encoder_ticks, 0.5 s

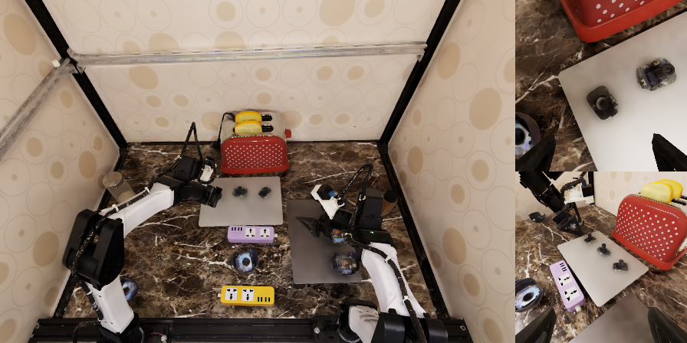R joints -9 61 33 -9 -56 -31, 293 -214 190, 59 74 -32, 78 -62 -1, 86. L joints -27 109 77 -25 0 4, 437 110 92, 50 -22 -84, -46 -89 -4, 92. Camera -110 -72 903, 61 0 -79, -4 -100 -3
1945,2738,2425,1945,1407,1691,86,1745,3283,2928,1762,2043,2092,92

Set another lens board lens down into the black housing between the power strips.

1945,2738,2425,1945,1407,1691,87,1762,3304,2897,1864,2050,2059,93
